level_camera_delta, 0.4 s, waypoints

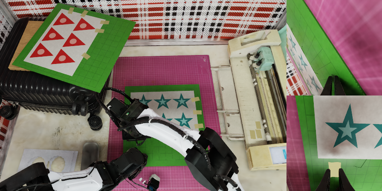R -52 853 277, 1 99 11, 100 -1 6, 17. L -30 883 198, 48 75 46, -54 66 -52, 3. Camera 902, -3 89 46, 100 4 0

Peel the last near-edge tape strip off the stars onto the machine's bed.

R635463510499500501485 L496505498498500503499
